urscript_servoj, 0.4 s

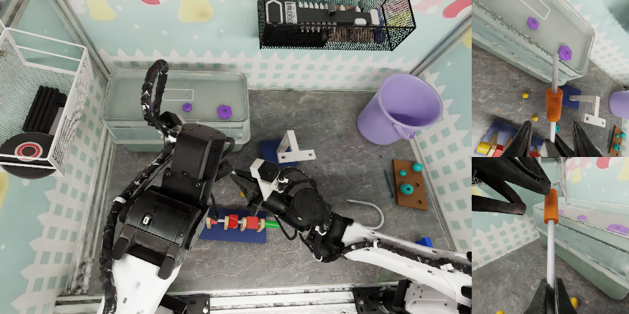R joints 56 103 59 36 4 8, 309 135 218, 61 79 -13, 78 -62 -11, 7. L joints -23 74 84 -55 -8 -50, 334 199 298, 71 -13 -70, 33 -81 49, 38. Camera 127 179 750, 40 -8 -91, -4 -100 7
servoj([0.9793, 1.7912, 1.0288, 0.6327, 0.0692, 0.1384]) # right
rq_move(235) # right
servoj([-0.3941, 1.2861, 1.4589, -0.9576, -0.1429, -0.8680]) # left
rq_move(151) # left

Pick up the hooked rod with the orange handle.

servoj([0.9821, 1.7936, 1.0298, 0.6271, 0.0699, 0.1437]) # right
rq_move(255) # right
servoj([-0.3926, 1.2914, 1.4682, -0.9486, -0.1509, -0.8699]) # left
rq_move(149) # left
